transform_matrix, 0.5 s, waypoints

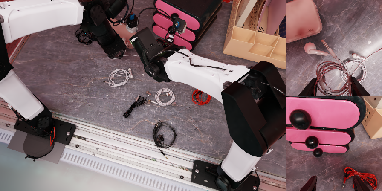R 355 -54 114, 81 -22 -55, -25 -97 3, 53. L 307 146 91, 18 -15 -97, -63 -78 0, 48. Camera -89 -65 704, 39 11 -92, 27 -96 0
right matrix: 0.537 -0.248 0.806 0.355 -0.115 -0.968 -0.221 -0.054 0.836 0.026 -0.548 0.114; gripper: 0.053
left matrix: 0.758 -0.626 0.183 0.307 -0.608 -0.780 -0.147 0.146 0.235 0.000 -0.972 0.091; gripper: 0.048

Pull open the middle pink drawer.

right matrix: 0.493 -0.326 0.807 0.381 -0.149 -0.945 -0.291 -0.003 0.857 0.023 -0.515 0.110; gripper: 0.052
left matrix: 0.895 -0.303 0.327 0.288 -0.282 -0.953 -0.112 0.229 0.346 0.009 -0.938 0.131; gripper: 0.031
